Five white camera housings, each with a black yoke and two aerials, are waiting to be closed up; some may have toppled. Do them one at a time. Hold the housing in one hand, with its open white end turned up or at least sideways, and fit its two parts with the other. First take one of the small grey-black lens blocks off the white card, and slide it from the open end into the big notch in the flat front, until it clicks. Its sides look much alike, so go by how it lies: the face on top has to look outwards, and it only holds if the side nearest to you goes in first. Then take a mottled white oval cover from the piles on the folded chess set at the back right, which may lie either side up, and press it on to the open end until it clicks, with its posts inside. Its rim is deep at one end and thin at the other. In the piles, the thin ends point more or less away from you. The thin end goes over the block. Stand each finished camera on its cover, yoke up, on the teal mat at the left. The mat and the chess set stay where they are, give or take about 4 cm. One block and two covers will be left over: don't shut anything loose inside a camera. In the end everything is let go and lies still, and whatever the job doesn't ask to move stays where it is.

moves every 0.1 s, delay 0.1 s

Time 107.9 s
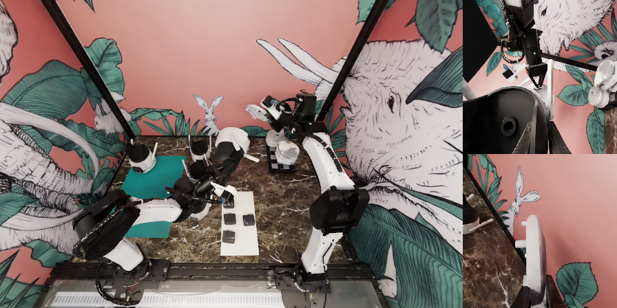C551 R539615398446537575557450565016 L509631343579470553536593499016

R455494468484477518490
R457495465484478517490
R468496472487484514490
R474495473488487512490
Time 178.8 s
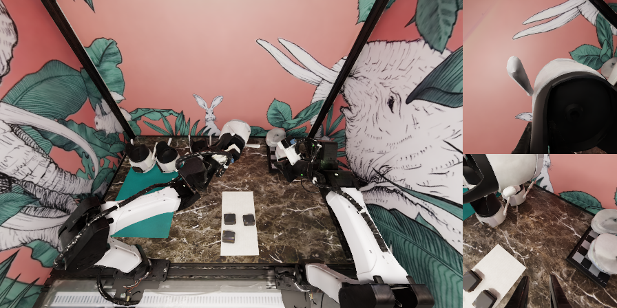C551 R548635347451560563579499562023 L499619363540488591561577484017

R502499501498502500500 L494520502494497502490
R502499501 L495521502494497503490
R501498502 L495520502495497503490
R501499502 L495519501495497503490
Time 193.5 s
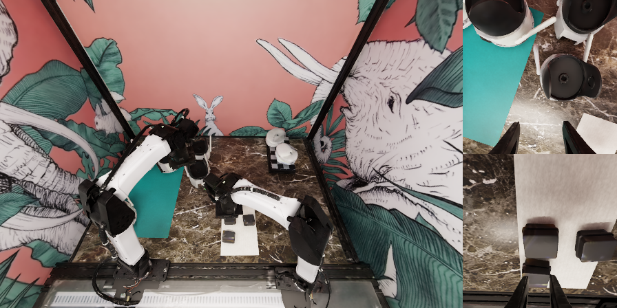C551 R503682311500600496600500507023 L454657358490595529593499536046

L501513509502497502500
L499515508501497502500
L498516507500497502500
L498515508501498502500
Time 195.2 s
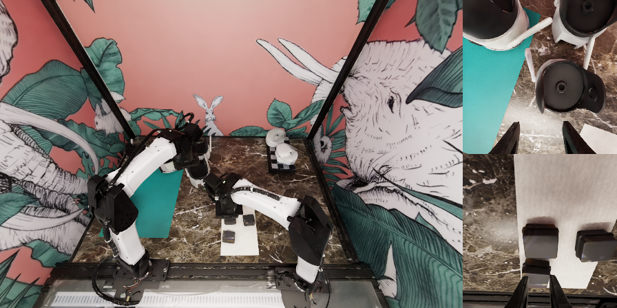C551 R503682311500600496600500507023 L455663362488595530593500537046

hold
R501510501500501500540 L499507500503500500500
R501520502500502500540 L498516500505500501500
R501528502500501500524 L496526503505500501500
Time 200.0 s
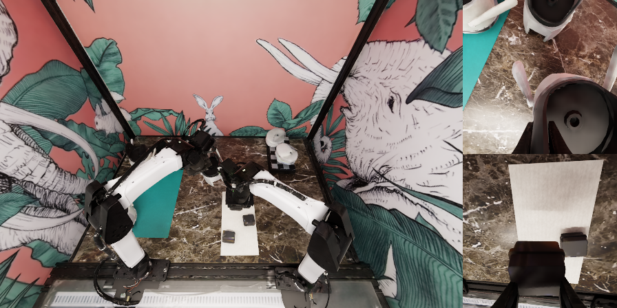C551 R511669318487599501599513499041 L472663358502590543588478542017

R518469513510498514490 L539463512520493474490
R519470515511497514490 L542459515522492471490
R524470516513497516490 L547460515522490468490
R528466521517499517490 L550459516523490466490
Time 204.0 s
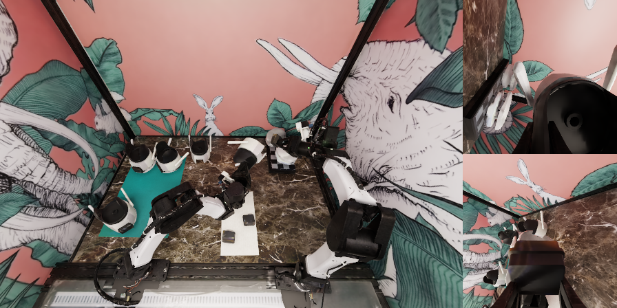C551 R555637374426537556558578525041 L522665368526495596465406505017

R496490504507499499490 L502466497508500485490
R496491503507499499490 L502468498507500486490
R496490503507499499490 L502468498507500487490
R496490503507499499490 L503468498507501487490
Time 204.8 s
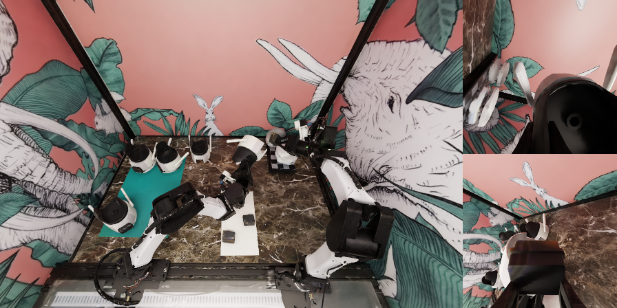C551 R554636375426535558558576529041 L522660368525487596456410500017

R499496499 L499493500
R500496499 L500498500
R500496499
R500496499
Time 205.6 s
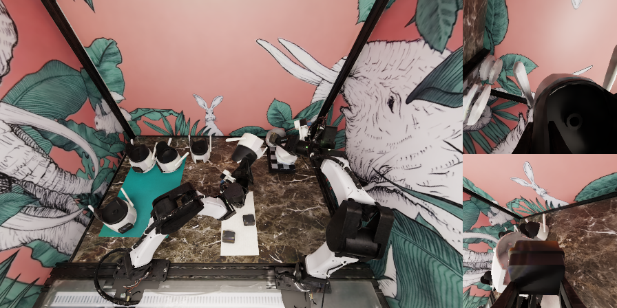C551 R553636375426534558558575530041 L522657368524485596452412498017

R500497499
R500498499
R500498499
R500498499
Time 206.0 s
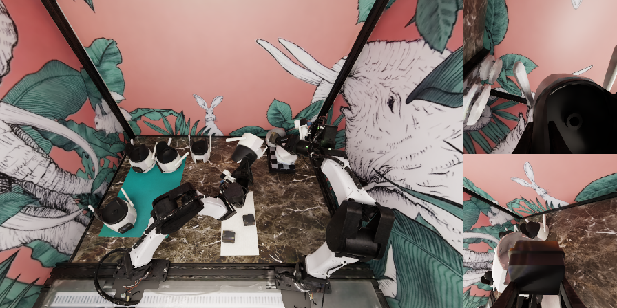C551 R553635375426535558558575530041 L522657368524485596452412498017

R500498499
hold
hold
hold
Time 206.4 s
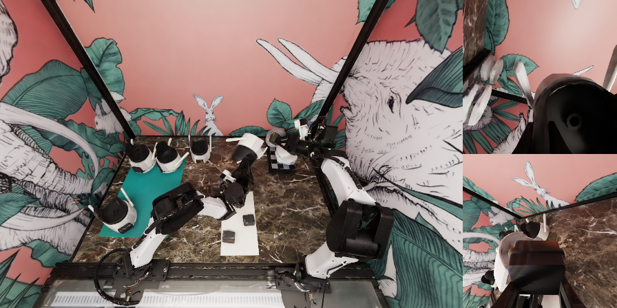C551 R553635375426534557558575530041 L522657368524485596453412498017

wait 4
R497500501 L499498500
R494500501501500500490 L498498500500499499490
R492499502 L497497500
R490499503502500500490 L497497500500499498490
R490500504 L496497500500499497490
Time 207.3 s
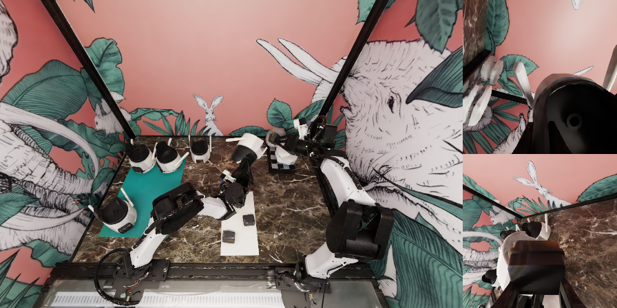C551 R552634375425534557558575532041 L522657368524485596453412498017

R492501505501501499490 L496496500501498497490
R492502505 L496495500501498496490
R493502505501502498490 L496495500501498496490
R493501506502502498490 L496494500501499496490
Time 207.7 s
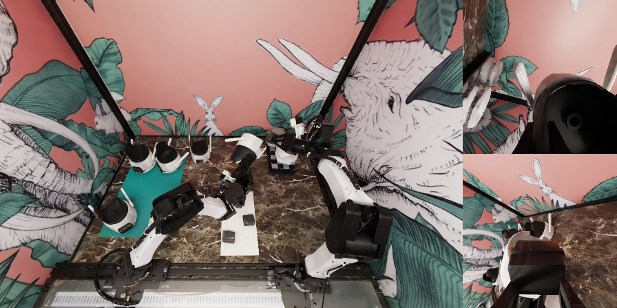C551 R548633375424533556557575534041 L521657368522485596452412497017

R493500506502502498490 L496494499501499495490
R493500506502502499490 L496494499501499495490
R493500506502502499490 L495494499501498495490
R493500506502502499490 L495494500501498495490
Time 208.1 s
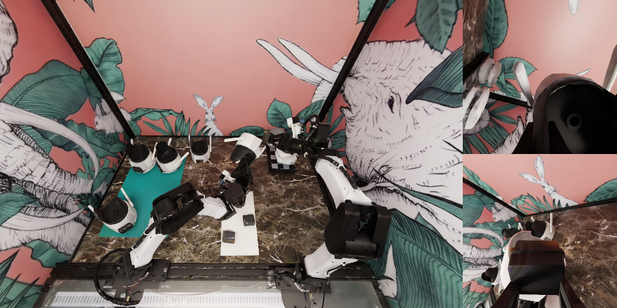C551 R545633375423533555558573536041 L521657368521485597451413497017

R493500506502502499490 L495494500501498495490
R494501506501502499490 L496494500501499495490
R493502504 L496495500501499496490
R492502503 L496495500501499496490
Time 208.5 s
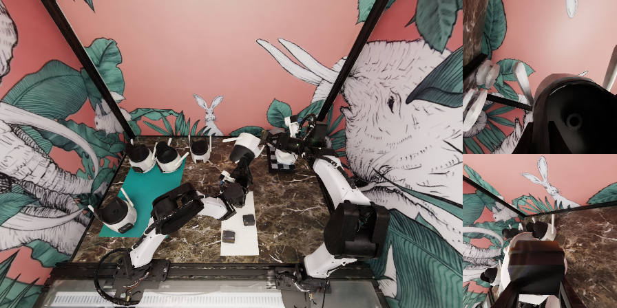C551 R543632375423533555558572538041 L520657368519485597450413496017

R491503502499501500490 L496496500501499497490
R490503501 L497497500
R489503500497500502490 L497499500500499499490
R490504499497500502490 L498499500
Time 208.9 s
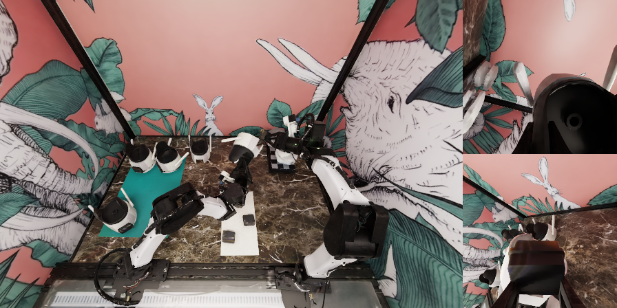C551 R541632376424532556559572538041 L519656368516484597449414495017

R489504498495500503490 L499500500
R489504498493500505490 L499501500
R488505497490501507490 L499501500499500500490
R487505496488501508490 L499501500
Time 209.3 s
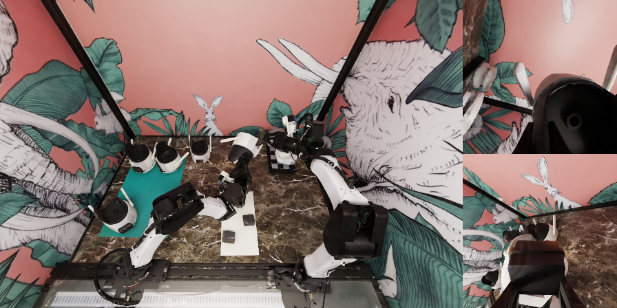C551 R540632376424532556557574535041 L518656368515484598448415494017

R486506496486502509490 L498501500500499500490
R485506495486502509490
R485507495485502509490 L498500500
R485507495485502509490 L499500500500500500490
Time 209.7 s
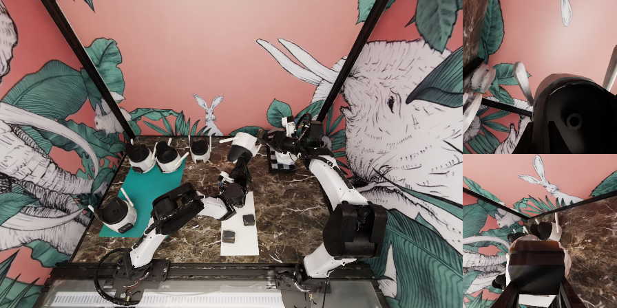C551 R539632376424533556553581525041 L517656368513484598447415493017

R484508495486501508490 L500499500
R482508495488501506490 L500498500501501499490
R482508495490500505490 L501498499
R482508493492498503490 L500497499501501499490
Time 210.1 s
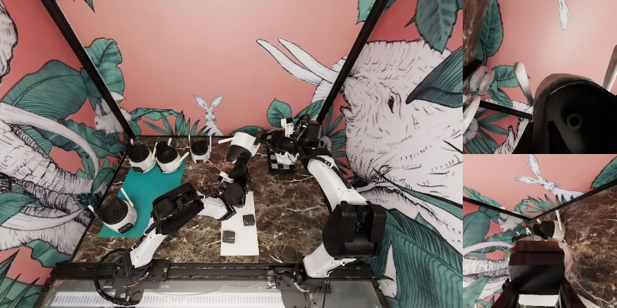C551 R537632376424533556549586516041 L516656368511484598447416492017

R481510492493497502490 L500497499
R481511491494496501490 L500498500501501499490
R479512489494495500490 L499497500501500499490
R479514487493494500490 L499497500
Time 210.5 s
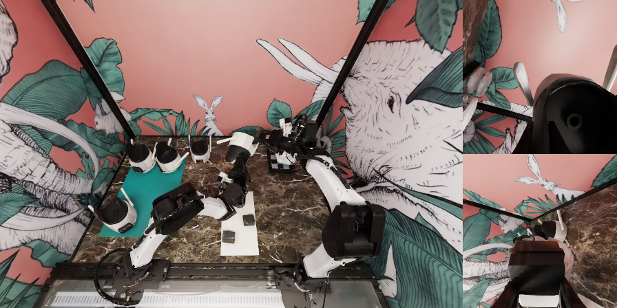C551 R535632376424533557548586514041 L515656368508484598446417491017

R478515486493493500490 L498497500501500499490
R480516486492493500490 L499498501
R481516486492493501490 L500498501
R483517486492493501490 L501498501
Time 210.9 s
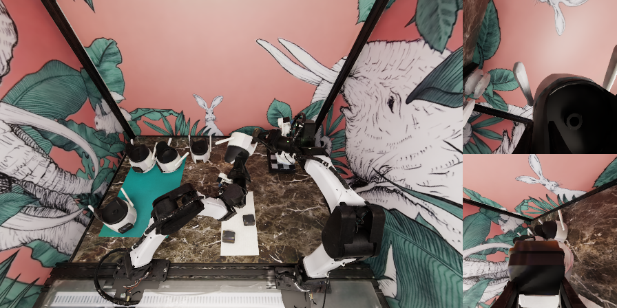C551 R534631376424533557549586515041 L514656368506484599444417490017

R483518487492493501490 L502499502
R484517487492493501490 L502499502
R484517487492493501490 L502498501
R484517487492494501490 L503499500
R484517487492494501490 L503499500
R484517487492494501490 L503499500
R485518487492494501490 L503499500
R485518487492494501490 L504499500501503501490
R488515490493495501490 L503500500500502501490
R491513493494496501490 L502501501
R494511496496497501490 L501501501500501501490
R497508499497499501490 L500502501
R502506502498500502490 L502502500
R507504505499502502490 L504503500499502502490
R512503507499503503490 L506502500500504502490
R516502508499504503490 L508502500500505503490
R517502509500505503490 L509502500500506503490
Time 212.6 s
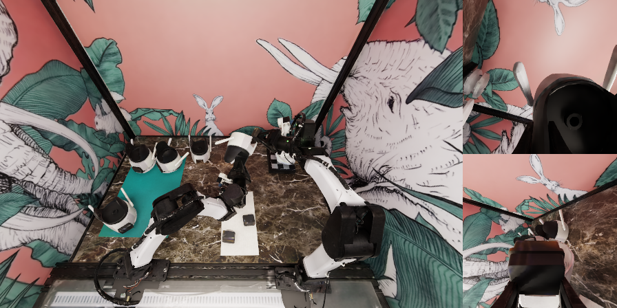C551 R534631376424532556548586515041 L514655368507484598444418490017

R516502510500505502490 L508503500500505503490
R516502511501506502490 L506503500500504503490
R516502511501506501490 L505503500499503502490
R518502512501507501490 L505503500499503502490
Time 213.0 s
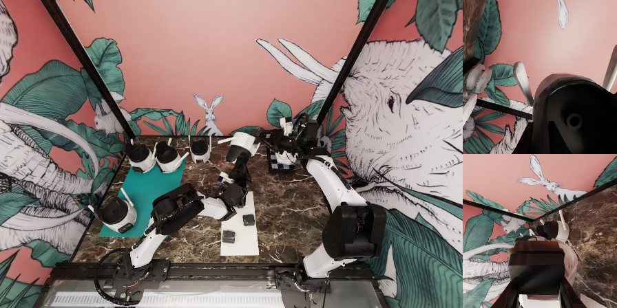C551 R536630376424531557546587514041 L516655368511483598445417492017

R519502512501507501490 L505503500499503502490
R519502512501507501490 L504502500500503502490
R517501511502506501490 L503501500
R514501511502506501490 L502501500
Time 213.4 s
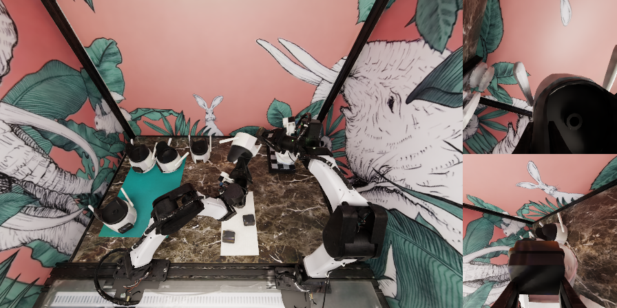C551 R539630377425531558546588512041 L517656368513484598446416493017

R512502510502505501490
R511502509502505500490
R510503509501505500490
R511503509501505500490
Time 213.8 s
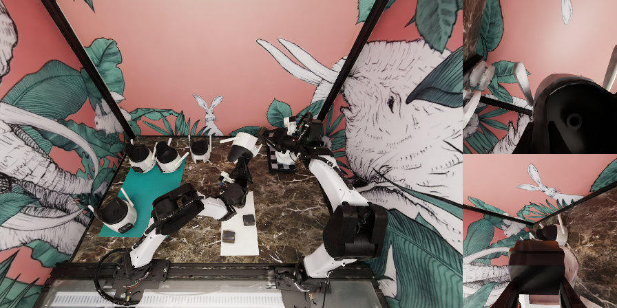C551 R539629377425530559546588513041 L518656367514483598446416494017

R509504508501504500490
R507505507501504500490
R504505505
R502504504
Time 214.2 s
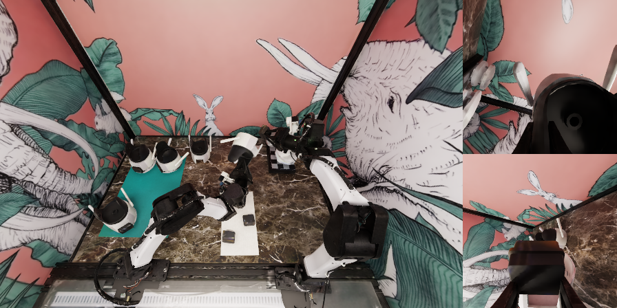C551 R541630379427529562546588513041 L518656367515484598446416494017

R501502503
R500502502
R500503501
R500503501
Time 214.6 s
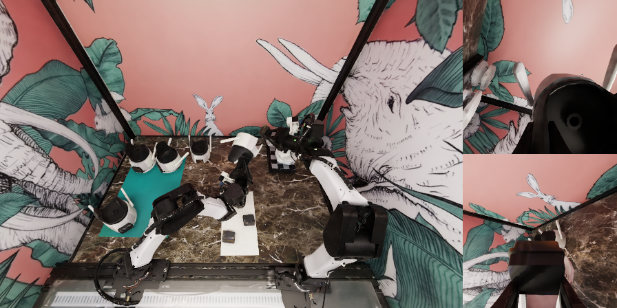C551 R542630379428529563546588512041 L518656367515484598447416494017

R500502500
R499502500
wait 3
R500502498502497497490 L500500500
R501503496504495494490 L501500500500501501490
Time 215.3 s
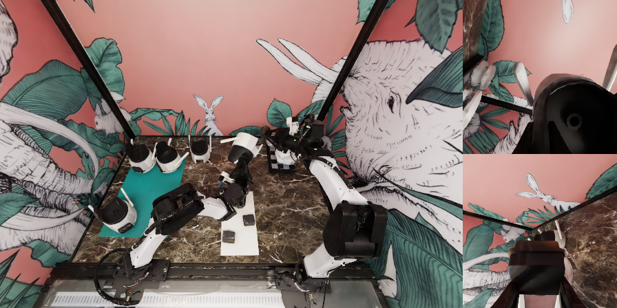C551 R542630380428529563546588512041 L518656367515484598447416494017

R502505495506493492490 L502500500
R502505493507492490490 L503499500501502501490
R501504492508491490490 L503499500501502501490
R500503491509491490490 L503498500501503502490
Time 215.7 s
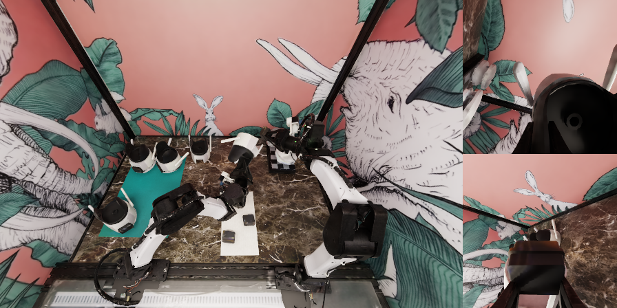C551 R543632379428531562552584518041 L519656367516484597447415494017

R499502491509490490490 L503498500501502502490
R499502491509491491490 L503499500501502502490
R495501491506492494490 L500499500
R492500492503493497490 L499500501500500501490
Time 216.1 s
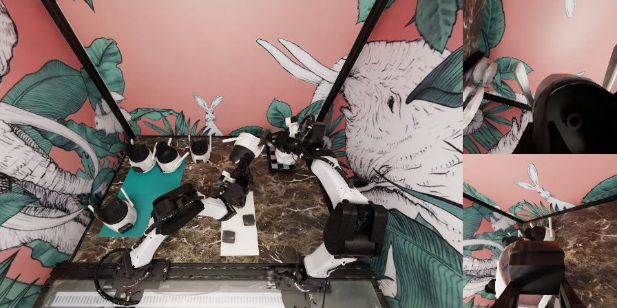C551 R543633378427533560557577528041 L520656367518483597448415495017

R490500493501494499490 L498501501
R488499493499495500490 L497502502499498502490
R487499493498496501490 L496503502499498502490
R488498493498496501490 L496502502
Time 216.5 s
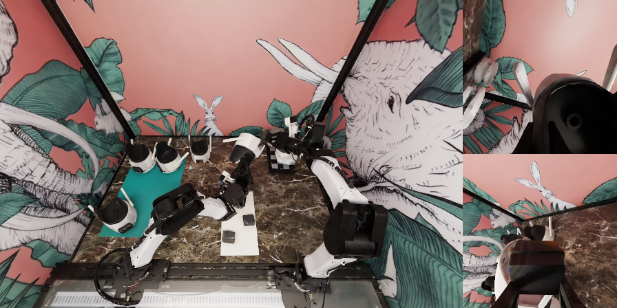C551 R543633377426533559558575530041 L520656367519484597449414496017

R488498494496497503490 L496502502
R490498494494498505490 L496502502499497501490
R489498494491499507490 L495502502499497501490
R489499494489500508490 L494502502499497500490
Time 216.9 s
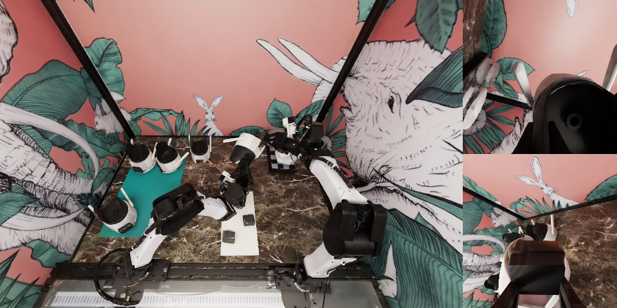C551 R541634377425533557557577529041 L520657367519484597450414496017

R488500494487501509490 L494501502499496500490
R488500494486501509490 L493501502499496499490
R487501493486502509490 L493500501499496499490
R486501493485501509490 L493500501499496498490
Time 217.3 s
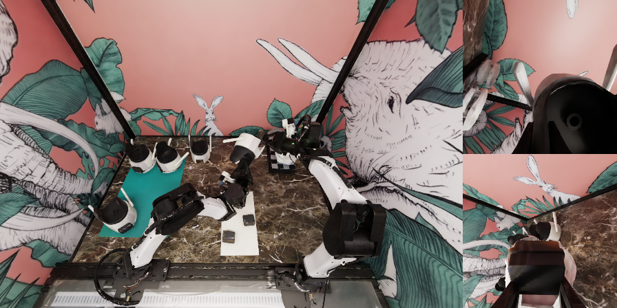C551 R540634376425533557551584519041 L520657367518485597450413496017

R485501493487501507490 L493499501500496498490
R483501493489500506490 L494498501500497497490
R483501493491499505490 L494497500500497497490
R482501491493497503490 L494496500501497497490
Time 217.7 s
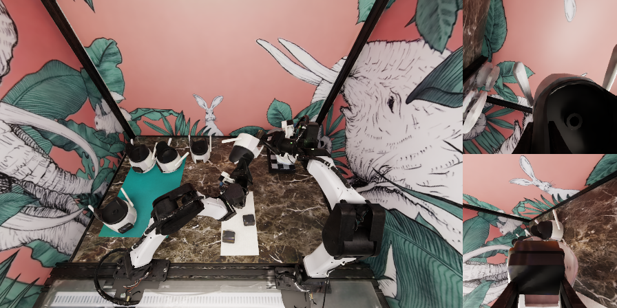C551 R538635377425534557547588509041 L519657367516485598450414495017

R481501490495496502490 L494496500501497496490
R480502488495494501490 L493495501501497496490
R481501488496494501490 L494495501501497496490
R481502486495493501490 L494494501501497496490
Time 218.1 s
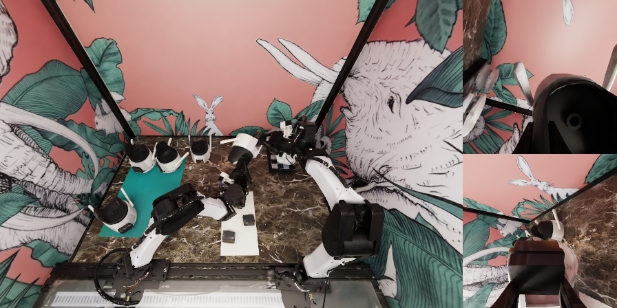C551 R537635377426535558547588506041 L518657367514485598450414494017

R479503485495492501490 L494494501501497496490
R477505483495491501490 L493494501501496495490
R478505483494491501490 L493494501501496495490
R479505483494492501490 L494494501501497496490
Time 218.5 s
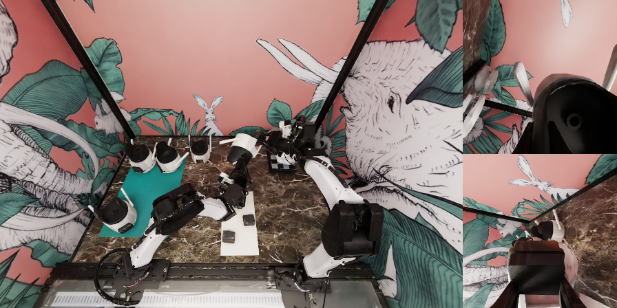C551 R536635377426535558547588507041 L517657367513485598449414494017

R481505483494492501490 L495494502501498496490
R482506483494492501490 L496495502501498496490
R482506483494492501490 L496494502501498496490
R482506483494492501490 L496494502501498496490
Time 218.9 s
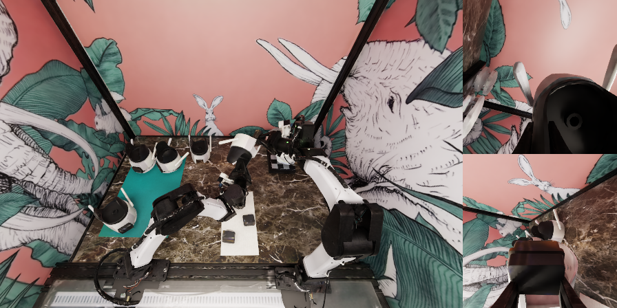C551 R535635377426535558547588507041 L516657367511485598449414493017

R484506484494492501490 L497495502501499497490
R484506484494492501490 L497495502501499497490
R485506484494492501490 L497495502501499497490
R485507484494492501490 L497495502501499497490
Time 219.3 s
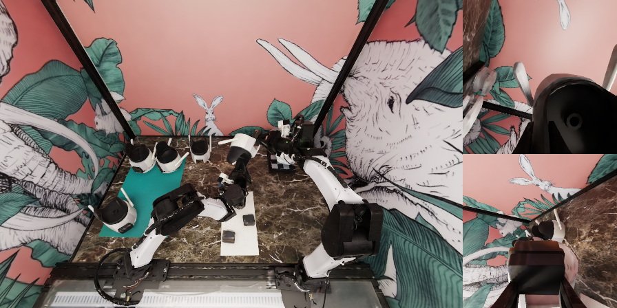C551 R534634377426535558548588508041 L516657367511485598448415493017

R485507484493492501490 L498496502
R486508484493492501490 L498496502
R490506487495494501490 L499497502500500499490
R494505491496496501490 L501498502
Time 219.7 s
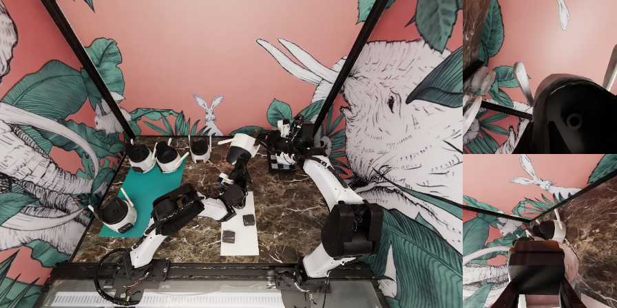C551 R534634377426535557548588508041 L516657367511485598447415493017

R499503495497498501490 L502500502500501501490
R503502498499500501490 L503500502500501502490
R508500500499501501490 L506501501500503503490
R513499503500503502490 L508501501500504503490
R519498505500505502490 L510501500500506504490
R520498506500505502490 L512501500500506504490
R521497507500506502490 L512502499500506504490
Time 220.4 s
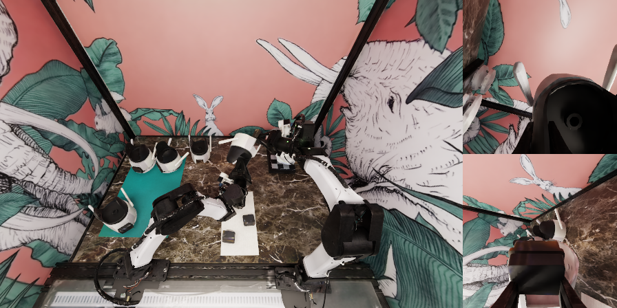C551 R535634377426535557547588507041 L517657367513484598447415493017

R519497507501506501490 L511502498500505504490
R518497507501506501490 L511501498500505503490
R518497507501506501490 L510502498499504503490
R519496508501506501490 L510502498499504503490
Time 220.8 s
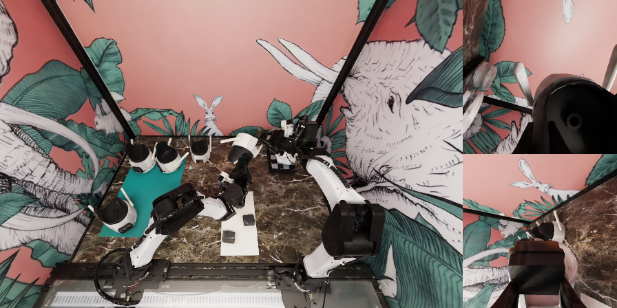C551 R538633377426534558546589506041 L518657368516484597448415494017

R520496508501507501490 L510502497500505503490
R520495508502507501490 L511501497500505503490
R517496508502506501490 L510501497500504503490
R515496507502505501490 L508501498500503502490
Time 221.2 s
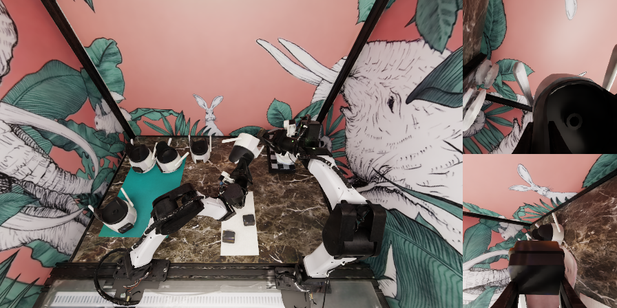C551 R540633378427534560545589505041 L519657367518484597449414496017

R513495506502505500490 L507501498499503502490
R512496506502505500490 L507501498499502502490
R512496506503505500490 L506501498499502502490
R512496507502505500490 L506500498
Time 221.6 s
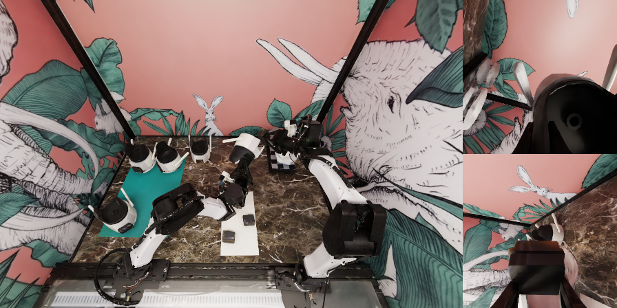C551 R541633378427534560545589504041 L520657367519485597449414496017

R511496506503504500490 L505500498
R508496505502503500490 L504499498
R504497503502502499490 L503499498
R502498502 L502498499
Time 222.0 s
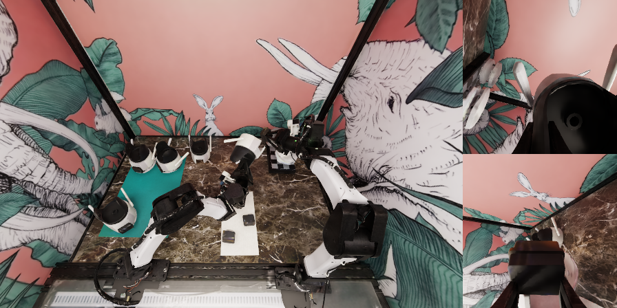C551 R543633379429533562545589504041 L521658367520486597451413497017

L500498499
hold
hold
hold
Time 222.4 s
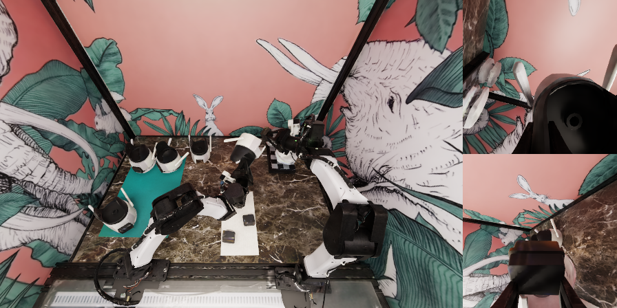C551 R544633380430533563545589504041 L521657368520485597450413497017

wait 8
R498499499504498497490 L499500500
R497499497507495495490 L497500501501499499490
R496499496509493492490 L496499501
R495499495511492491490 L496499501501498499490
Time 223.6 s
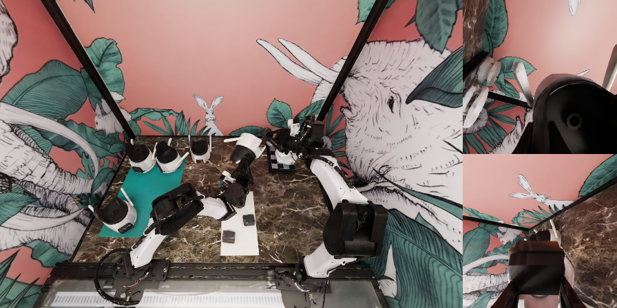C551 R544633380430533563548587507041 L521656367520485597450414497017

R494499494511491491490 L495500502
R494500493511490491490 L494501502500497499490
R494500492511489491490 L494501502500497499490
R494501492511489490490 L493501503500497499490
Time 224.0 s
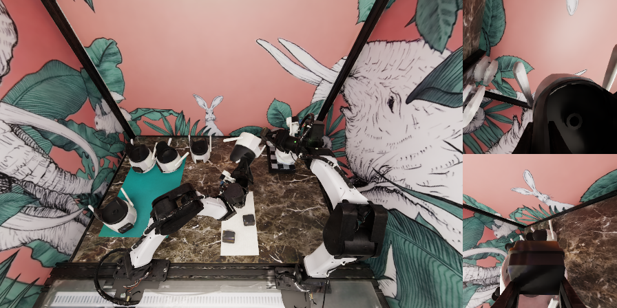C551 R543632379429533562555581520041 L520655367520483597448415496017

R492501492509490492490 L493502503500497500490
R490501492507491494490 L493503503499496500490
R491500494504494497490 L493504503499497501490
R491499494502495499490 L493505504499496501490
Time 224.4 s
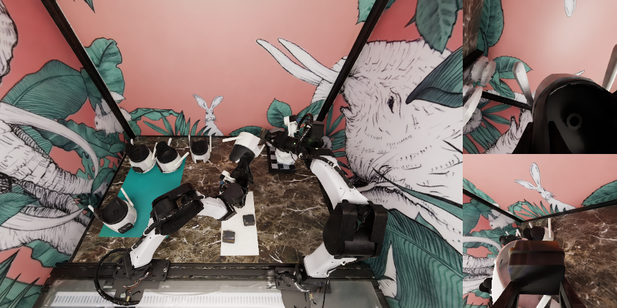C551 R542633378427534560560574531041 L520655367518483597447415495017

R488500494500495501490 L494505504498497501490
R486500493499495502490 L493506504498496502490
R485499493497496503490 L494507504498496502490
R487499494496497504490 L495509504497496503490
